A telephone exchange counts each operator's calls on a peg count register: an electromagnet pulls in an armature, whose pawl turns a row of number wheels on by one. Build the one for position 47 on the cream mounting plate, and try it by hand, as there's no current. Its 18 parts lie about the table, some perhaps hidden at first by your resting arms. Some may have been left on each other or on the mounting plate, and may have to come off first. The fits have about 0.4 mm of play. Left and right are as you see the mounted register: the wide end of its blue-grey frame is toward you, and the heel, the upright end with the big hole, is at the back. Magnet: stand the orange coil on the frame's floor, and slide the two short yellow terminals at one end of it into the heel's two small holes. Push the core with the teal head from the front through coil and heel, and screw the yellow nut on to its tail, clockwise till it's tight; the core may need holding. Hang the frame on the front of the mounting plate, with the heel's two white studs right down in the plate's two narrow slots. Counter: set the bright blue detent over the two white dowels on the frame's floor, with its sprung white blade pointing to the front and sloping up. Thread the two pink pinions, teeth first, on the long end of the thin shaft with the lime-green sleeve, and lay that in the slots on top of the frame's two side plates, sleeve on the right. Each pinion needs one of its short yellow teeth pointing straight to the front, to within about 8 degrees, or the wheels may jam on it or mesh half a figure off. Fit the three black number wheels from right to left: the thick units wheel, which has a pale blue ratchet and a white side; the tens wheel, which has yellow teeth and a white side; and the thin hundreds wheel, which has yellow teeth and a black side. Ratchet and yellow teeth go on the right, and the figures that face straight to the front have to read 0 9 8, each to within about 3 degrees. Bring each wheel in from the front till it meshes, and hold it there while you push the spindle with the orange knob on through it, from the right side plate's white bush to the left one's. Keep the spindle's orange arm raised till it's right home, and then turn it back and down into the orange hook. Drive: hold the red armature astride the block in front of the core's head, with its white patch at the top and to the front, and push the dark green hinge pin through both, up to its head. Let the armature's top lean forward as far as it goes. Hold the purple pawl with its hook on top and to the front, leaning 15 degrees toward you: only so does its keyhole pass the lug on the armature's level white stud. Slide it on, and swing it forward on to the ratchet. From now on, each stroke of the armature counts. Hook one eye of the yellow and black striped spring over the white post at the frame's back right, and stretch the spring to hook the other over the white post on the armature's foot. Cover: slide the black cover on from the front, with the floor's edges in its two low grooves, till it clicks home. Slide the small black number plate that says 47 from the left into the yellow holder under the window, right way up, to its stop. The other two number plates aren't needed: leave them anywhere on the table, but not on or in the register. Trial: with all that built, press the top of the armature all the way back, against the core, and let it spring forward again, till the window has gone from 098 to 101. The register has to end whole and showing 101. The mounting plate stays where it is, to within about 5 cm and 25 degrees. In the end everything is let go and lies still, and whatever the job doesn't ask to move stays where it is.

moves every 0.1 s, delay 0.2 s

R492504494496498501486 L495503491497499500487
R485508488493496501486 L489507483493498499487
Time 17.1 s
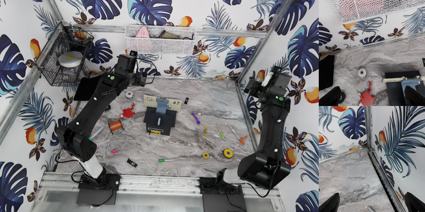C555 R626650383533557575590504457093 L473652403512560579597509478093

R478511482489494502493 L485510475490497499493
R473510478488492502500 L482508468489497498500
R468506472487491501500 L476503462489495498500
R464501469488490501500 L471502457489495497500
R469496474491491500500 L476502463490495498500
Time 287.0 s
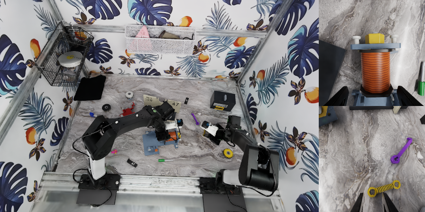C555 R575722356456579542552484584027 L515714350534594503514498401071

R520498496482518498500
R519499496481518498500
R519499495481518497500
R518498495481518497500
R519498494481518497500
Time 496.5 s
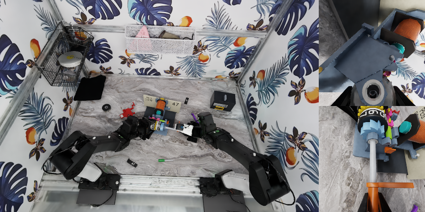C555 R535709352439569540523467592014 L500708361571544555511416553057

L500502503
L500502503
L500502503
hold
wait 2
R498500501
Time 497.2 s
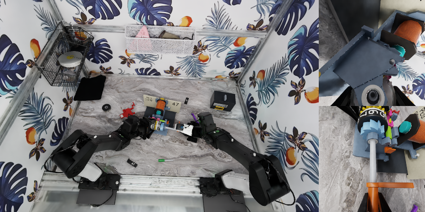C555 R535709352440569540523467592014 L501709362570545555511416554057

R496500502499501500490
R495500502
R493500503
R492500503
R491500504
R490500504
R489500504
R488500505
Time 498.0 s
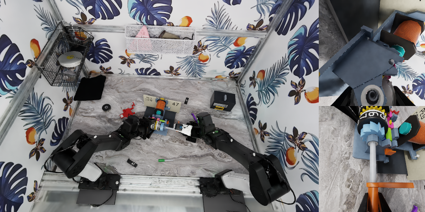C555 R533709352440569541523467591014 L501709362570545555511416553057

R487500505
R489500504
R488500504
R486500505
R487500505
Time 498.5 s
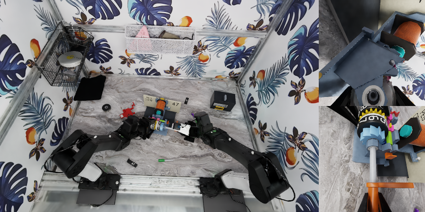C555 R532709353441569540524467591014 L500709362570545556511416553057

R488500504
R488500504
R489500504
R491500503
R494501503
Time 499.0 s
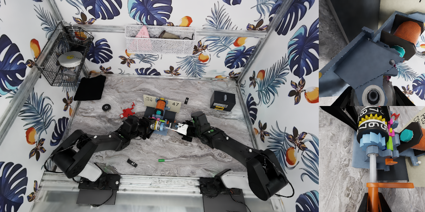C555 R528709354440569541524467591014 L500709362570545556511416553057

R494501502
R494501502
R494501502
R495500502
R496500502
R497501502
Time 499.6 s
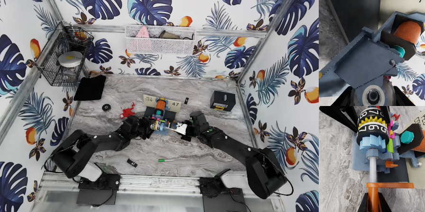C555 R527709354440569540524467591014 L500709362570545556511416553057

R497500502
R497500502
R498500502
R498501501
hold
hold
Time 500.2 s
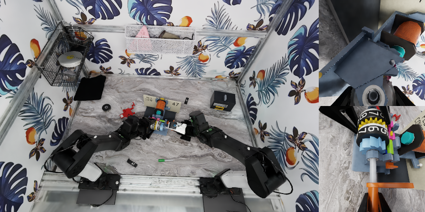C555 R527709354440570540523468592014 L500709362570545556511416553057

hold
hold
hold
L500500499500500500514
L500501499500500500510
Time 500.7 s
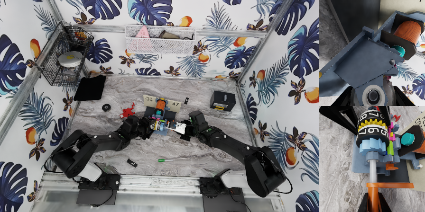C555 R526709354440569540523468592014 L500709362570545556511416553057

L496500496499500501510
L492501493
L488500487497501502500
L484502484496501503500
L479502481496501505500
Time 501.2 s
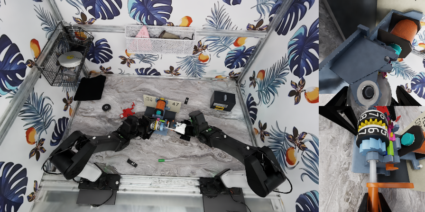C555 R526709354440569540523468592014 L500707361571543556510415552068

L475503478495502506500
R502500500 L470508483496503511506
R503500500 L467515490497503516506
R504500500 L464523499497504522500
R504500500 L464525504498504525500
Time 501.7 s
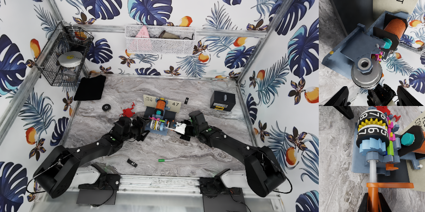C555 R526709354440569540523468592014 L491702358569544557514414550073

R504500499 L463519511500504525500
R504500499 L464515514501505525500
R504500499 L463516514500505526500
R504500499 L463517513500505526500
R504500499 L462517513500504526500
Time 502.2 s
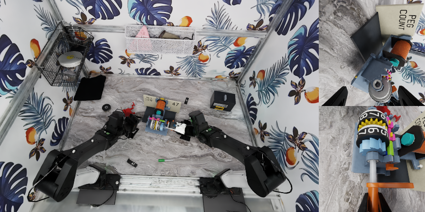C555 R526709354440569540523468592014 L477707364556560558537420547073

R503500499 L461517514500503527500
R503500499 L460516515500502527500
R502500499 L459515516501502527500
R502500499 L457515516501502527500
L457514516501502527500
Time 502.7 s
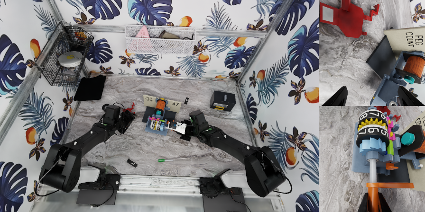C555 R527709354439569539523468592014 L465711371540570559560431542073

L458513517501502527500
L458511518501502527500
L457511518501501527500
L457510518501501527500
L456509519502501527500
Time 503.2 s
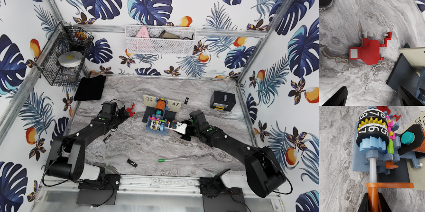C555 R527709354440570539523468592014 L451716379520576562578449537073

L457507521502501527500
L456505523503501527500
L457504523503501526500
L467501517503500520500
L470501515502500518500
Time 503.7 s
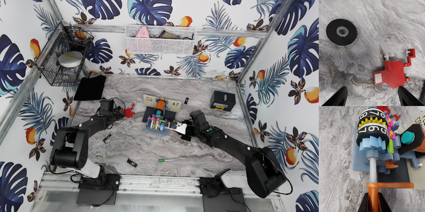C555 R527709354440570539523468592014 L437720386500577564590472534073

L473501514502500517500
L472503514501499516500
L477502510501498513500
L480501509500498511500
L481501508500498510500
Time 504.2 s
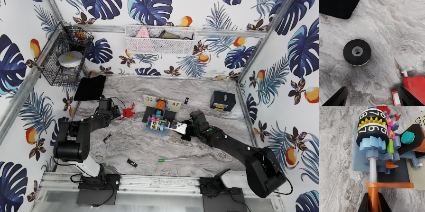C555 R527709354440569539523468592014 L429722391488574566594487531073

L481504506499498509500
L482505505499498508500
L483504504499498507500
L484505504499498507500
L484505504499497507500
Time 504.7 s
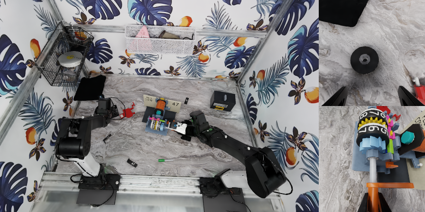C555 R527709354440569539523468592014 L425723393483572568595494531073

L487504503498497506500
L489503502498497505500
L491501501499497504500
L491501501499497503500
L492502500498498503500
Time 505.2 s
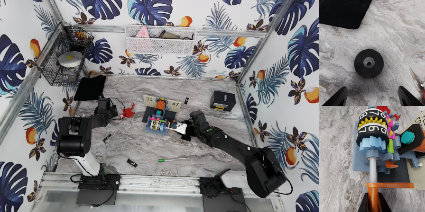C555 R527709354440569539523468592014 L424724394480571568595497531073

L492502500498498502500
L493502500498498502500
L495502499
L498503498
L499503497
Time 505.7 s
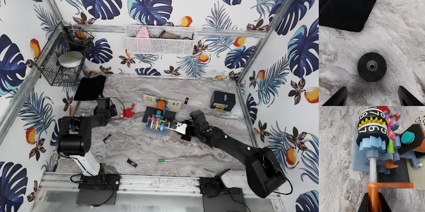C555 R527709354440569539523468592014 L422724395478570568595499532073

L500502498
hold
hold
hold
hold
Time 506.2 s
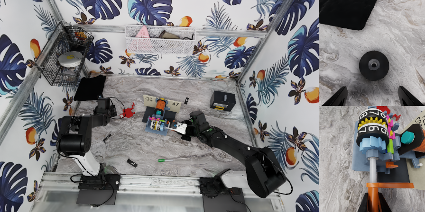C555 R527709354440569539523468592014 L421724394477571566594500533073

L498504510
L496507517502501499500
L495510521
L498506516503502499500
L501503516503502498500
L501501515503502498500
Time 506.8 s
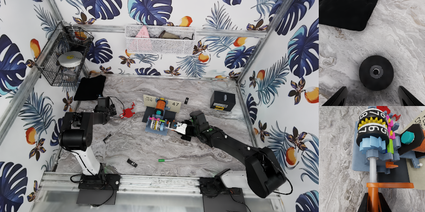C555 R527709354440569539523468592014 L419728398476572565594501534073

L501502514503502498500
L501503511503502499500
L501504509502502499500
L501504509
L501504510502501498500
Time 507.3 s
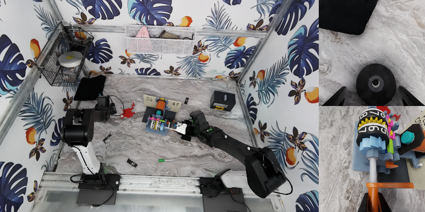C555 R527709354440569539523468592014 L418730401476572565594501533073

L501503509502501498500
L502501507502502498500
L503500505503502498500
L503499504503502499500
L504499504502502499500
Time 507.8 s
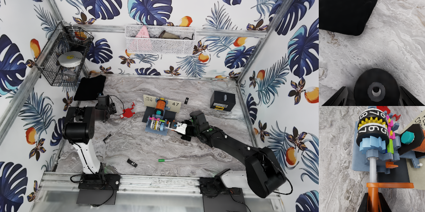C555 R527709354440569539523468592014 L418732403476572565594501534073

L504500503
L504501502
L504500502
L503500502
L502500501
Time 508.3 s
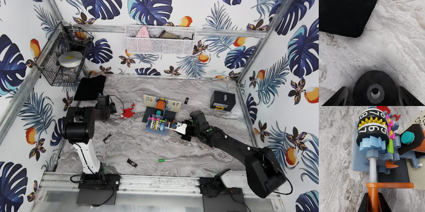C555 R527709354440569539523468592014 L418732404477572566594500533073

hold
hold
L501501499500500500469
L501501499500500500469
L501501499500500500483
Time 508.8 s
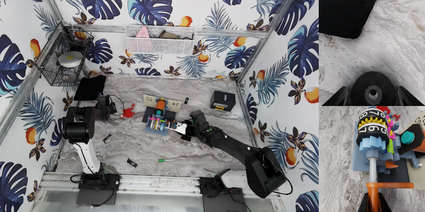C555 R527709354440569539523468592014 L418732404478571567595499532059

L500501499500500500487
L500501499500499500487
L500501499500500500487
hold
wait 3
L504493493497499497490
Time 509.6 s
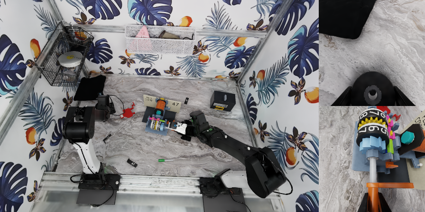C555 R527709354440569539523468592014 L418732404478571567595499532056

L507485488494499494490
L519481480493499487490
L529476476494498481490
L525479484497498484490
L529483482496498482490
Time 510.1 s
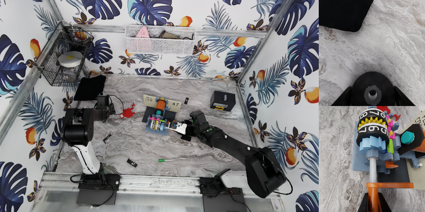C555 R527709354440569539523468592014 L421729400483576563594493533056

L532488477495498480490
L536487471494498477490
L539484469495498476490
L540484469494497475490
L540486469493497474490
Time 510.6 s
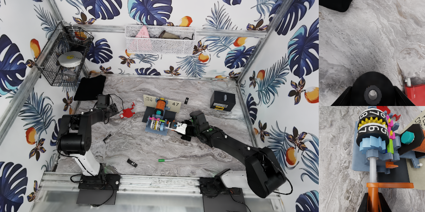C555 R527709354440569539523468592014 L432724392500581559590474536056

L540486468493497474490
L540486467493498474490
L540485467493498474490
L540485468493498474490
L540485469493498474490
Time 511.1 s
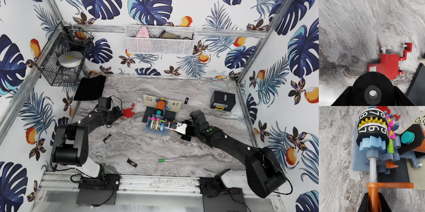C555 R527709354440569539523468592014 L446720381522582553578453540056

L541484469493498474490
L540483469493498474490
L540482470493498473490
L539482471493497473490
L540481472493497473490
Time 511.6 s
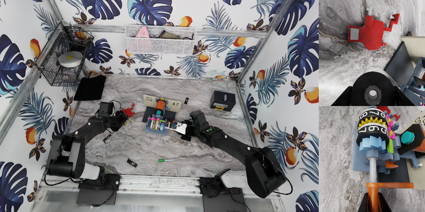C555 R527709354440569539523468592014 L459716370543576548561436547056

L540479474494498473490
L539477476495498473490
L538476477496497473490
L539475477496497473490
L538475477497498473490
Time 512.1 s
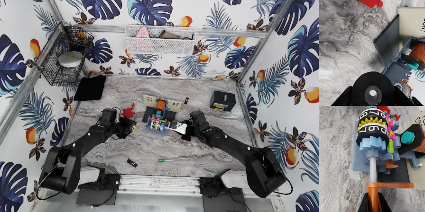C555 R527709354440569539523468592014 L472712358563565542540426555056

L536475479497498474490
L526478487498498479490
L523480491499499482490
L521482493500500485490
L519484492501501488490
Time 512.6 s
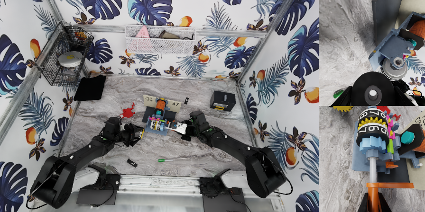C555 R527709354440569539523468592014 L483709349576551541520423561056

L515488498501502491490
L512491505502501493490
L509493506502501495490
L508494506502501496490
L506493507502501496490
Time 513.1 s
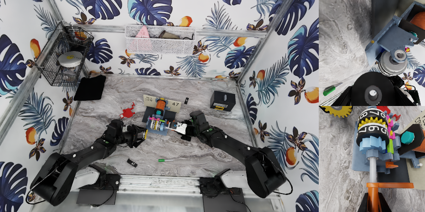C555 R527709354440569539523468592014 L488709348580546539514423562056

L505494508502501497490
L505494509502501497490
L505492510502502497490
L506489509503502497490
L505487508503501497490
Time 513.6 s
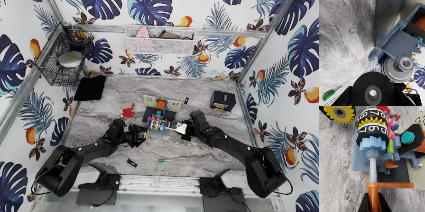C555 R527709354440569539523468592014 L489712349580547538514424563056

L504485507504501497490
L504485506504501497490
L504485506504501497490
L504485506504501497490
L504485506504501497490
L504486506503501497490
L503487505503501497490
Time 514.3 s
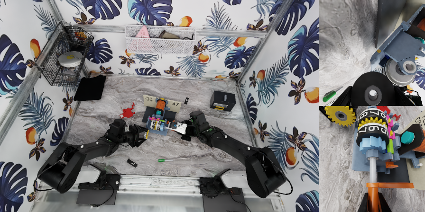C555 R527709354440569539523468592014 L489712349580547538514424563056

L502490503502501498490
L500494501
L500497501
hold
hold
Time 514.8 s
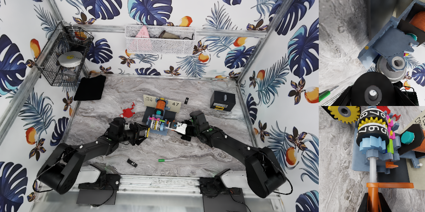C555 R527709354440569539523468592014 L490709351582543538513422561056

L499502499
L499502499
L499502499
hold
hold
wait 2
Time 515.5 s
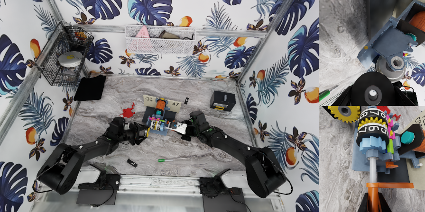C555 R527709354440569539523468592014 L490709351581544538513422561056

hold
L501500501
L502499502500501499490
L502499503
L502499504500501498490
L502500505
L503500505
L503499506
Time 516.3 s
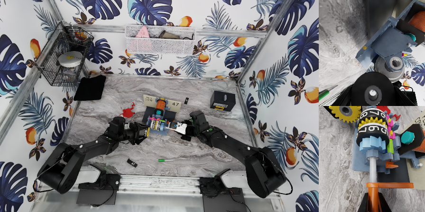C555 R527709354440569539523468592014 L490709351582544537513423562056

L504499506
L503500504
L502500503
L502499502
L502499502
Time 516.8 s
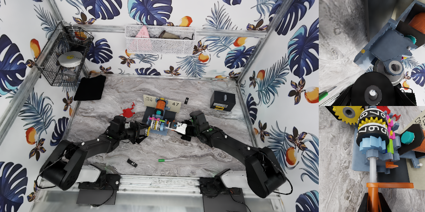C555 R527709354440569539523468592014 L491709352582543537513423562056

L502499502
L501499502
L501499501
hold
hold
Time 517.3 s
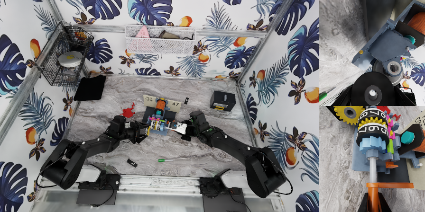C555 R527709354440569539523468592014 L491709353582543537513422562056

L501500501
L501500503
L502499504
L502498505
L502497505500500500490
L502497505
L502496504
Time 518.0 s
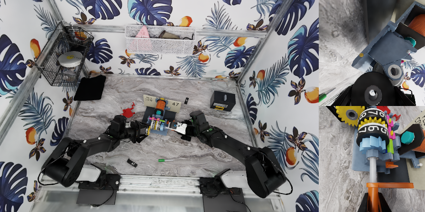C555 R527709354440569539523468592014 L491709354582543537513423563056

L502497503
L501498503
L502497503
L502497503
L502497503
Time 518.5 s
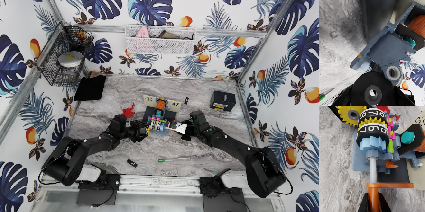C555 R527709354440569539523468592014 L491709354582543537512423563056

L501497503
L501497503
L501497503
L501498503
L501498503
L502498503
L502497503
L501497503
L500497504
L499497504
L499497504503500500490
L500497504
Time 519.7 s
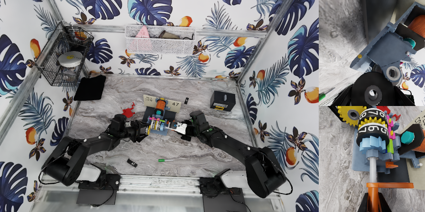C555 R527709354440569539523468592014 L491709354582543536512424563056

L501497505
L501497506
L501497508503500500490
L501497508503499501490
L501497505503500501490
L501495503504500500490
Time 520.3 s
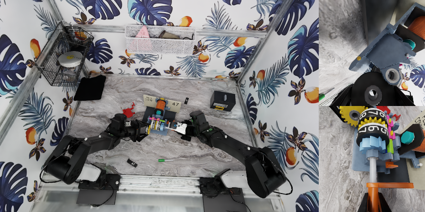C555 R527709354440569539523468592014 L492710356582544536512424564056

L501495503504500500490
L501495503504500500490
L500495503504500500490
L500495503504500500490
L500496502503500500490
hold
L499502498
